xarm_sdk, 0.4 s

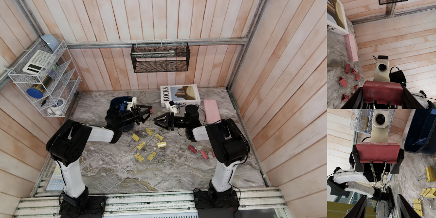R 331 -42 186, 11 99 -3, 26 -6 -96, 43. L 390 -9 205, 37 -93 8, -18 1 98, 50. Camera -142 -72 857, 64 -1 -77, -4 -100 -2
right.set_servo_cartesian([330.7, -42.2, 185.5, -92.0, -15.3, -5.8])
right.set_gripper_position(417)
left.set_servo_cartesian([390.2, -9.4, 204.5, 85.3, -9.6, 22.5])
left.set_gripper_position(479)

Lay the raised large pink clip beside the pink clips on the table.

right.set_servo_cartesian([337.2, -17.0, 189.5, -91.8, -15.9, -6.2])
right.set_gripper_position(407)
left.set_servo_cartesian([390.5, -9.5, 202.7, 85.5, -9.5, 22.5])
left.set_gripper_position(413)
